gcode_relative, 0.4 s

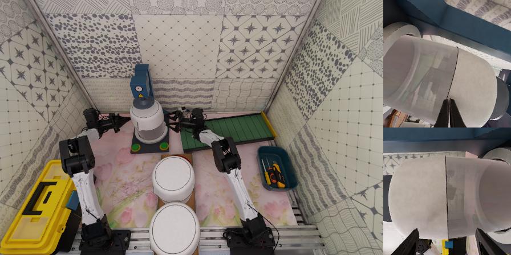R 559 73 137, 20 98 0, -3 0 -100, 73. L 569 297 139, 41 -91 -6, 33 9 94, 4. Camera -110 -44 889, 63 -2 -77, -2 -100 1

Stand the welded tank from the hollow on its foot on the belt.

T1 G91 G1 X0.3 Y-0.6 Z-0.4 A0.0 B0.0 C0.0 S73.8
T2 G91 G1 X0.1 Y-0.4 Z-0.4 A0.0 B0.0 C0.3 S3.3
